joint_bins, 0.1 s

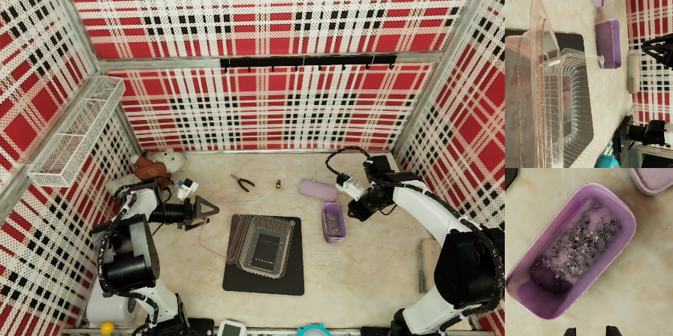R joints 9 93 71 -52 -9 -30, 342 -220 132, 24 20 -95, 64 -76 0, 19. L joints 18 94 61 -63 64 20, 293 239 168, 22 -88 -43, -12 -46 88, 93. Camera -148 64 899, 66 5 -75, 5 -100 -3

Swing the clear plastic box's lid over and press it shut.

126 122 125 129 129 132 53 121 120 131 131 124 114 254
